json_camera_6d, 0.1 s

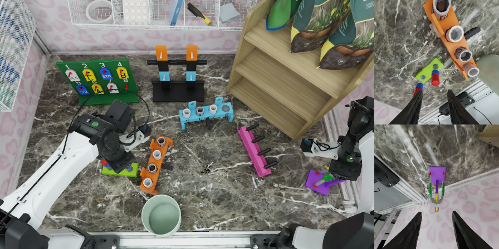R 434 123 737, 23 52 82, 45 -81 39, 56. L -194 106 786, 2 38 92, 65 69 -30, 42. Camera 896, 1 -40 -91
{"right": {"position": [0.434, 0.123, 0.737], "rotation": [-0.866, -0.282, 0.414, 0.447, -0.807, 0.386], "gripper": 0.056}, "left": {"position": [-0.194, 0.106, 0.786], "rotation": [0.757, -0.610, 0.237, 0.653, 0.693, -0.304], "gripper": 0.042}}

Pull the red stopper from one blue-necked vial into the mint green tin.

{"right": {"position": [0.433, 0.122, 0.735], "rotation": [-0.865, -0.283, 0.415, 0.448, -0.809, 0.381], "gripper": 0.056}, "left": {"position": [-0.196, 0.109, 0.785], "rotation": [0.753, -0.605, 0.260, 0.658, 0.691, -0.299], "gripper": 0.042}}
